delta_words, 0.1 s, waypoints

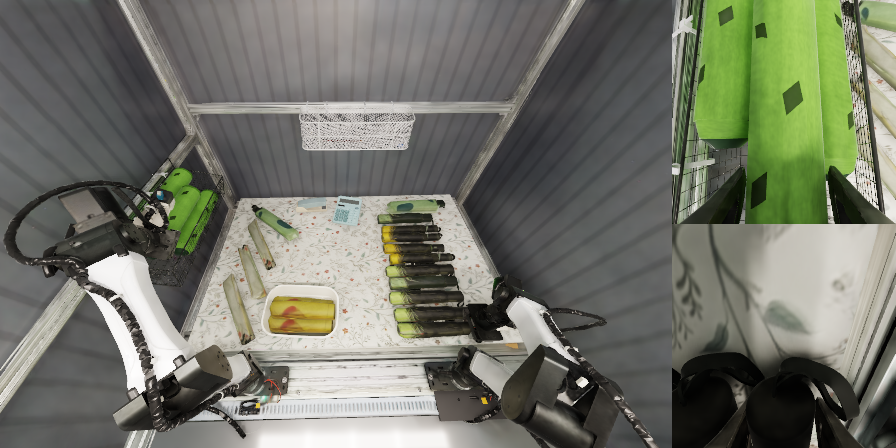R 426 769 183, -6 100 0, 1 0 -100, 41. L -450 441 321, -37 71 59, 89 46 -1, 54. Camera 795, -1 77 63, 100 1 0

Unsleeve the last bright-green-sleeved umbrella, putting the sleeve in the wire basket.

R left 2 near 3 tipnear 1 tipleft 1 close 41 L right 1 up 2 away 1 tipaway 1 close 35
